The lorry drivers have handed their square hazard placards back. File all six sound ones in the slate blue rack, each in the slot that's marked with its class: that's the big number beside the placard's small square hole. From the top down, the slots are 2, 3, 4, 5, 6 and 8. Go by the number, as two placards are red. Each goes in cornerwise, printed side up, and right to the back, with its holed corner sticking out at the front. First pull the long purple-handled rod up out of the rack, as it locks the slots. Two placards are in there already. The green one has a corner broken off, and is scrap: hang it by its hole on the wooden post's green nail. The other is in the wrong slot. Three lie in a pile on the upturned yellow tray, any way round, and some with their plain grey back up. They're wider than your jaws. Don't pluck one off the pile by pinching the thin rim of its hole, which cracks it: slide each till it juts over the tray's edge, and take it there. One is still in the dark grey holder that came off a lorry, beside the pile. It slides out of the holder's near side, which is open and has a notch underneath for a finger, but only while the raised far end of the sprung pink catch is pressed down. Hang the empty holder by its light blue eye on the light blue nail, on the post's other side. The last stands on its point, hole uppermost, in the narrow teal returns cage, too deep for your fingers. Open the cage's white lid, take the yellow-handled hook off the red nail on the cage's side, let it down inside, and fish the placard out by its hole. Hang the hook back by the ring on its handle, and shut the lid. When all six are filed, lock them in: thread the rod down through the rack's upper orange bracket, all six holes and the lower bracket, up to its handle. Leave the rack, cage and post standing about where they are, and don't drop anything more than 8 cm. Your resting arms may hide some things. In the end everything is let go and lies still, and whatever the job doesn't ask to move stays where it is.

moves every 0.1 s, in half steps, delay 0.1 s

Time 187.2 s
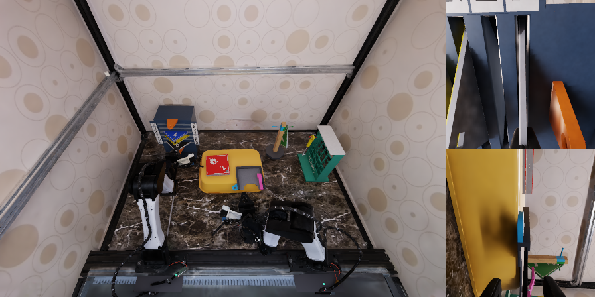C551 R519698344493506600500400506034 L434691413504498600499600502005

L497506505
L497506505
L499506502
L497506503
L496506501
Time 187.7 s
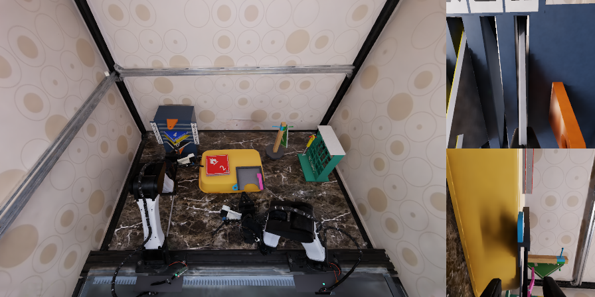C551 R519698344493506600500400506034 L434691413504499600499600501005

L496504501
L496504501
L496504501
L498504501
hold
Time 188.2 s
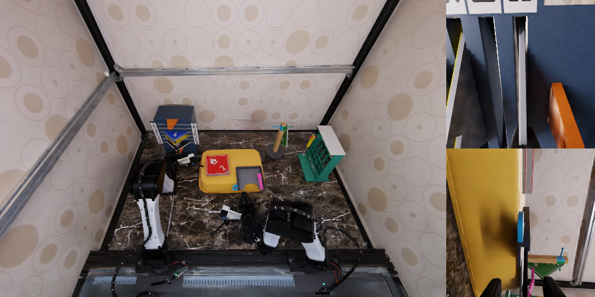C551 R519698344493506600500400506034 L434691413504499600499600501005

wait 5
R497500513
R495502526500498500500
R493502535
R491504536499494498500
R486502535499492498500
